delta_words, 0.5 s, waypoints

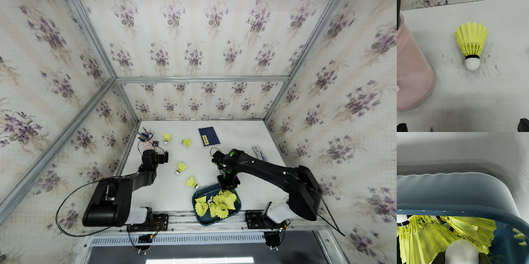R 150 706 194, -5 95 -30, 97 12 21, 24. L -255 713 433, -4 47 88, 100 9 -1, 89. Camera 791, 1 76 65, 100 -1 0

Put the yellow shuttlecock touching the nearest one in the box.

R right 25 up 21 away 16 tipaway 2 cw 5 tipright 2 open 14 L right 35 up 7 near 27 tipnear 19 cw 4 tipleft 7
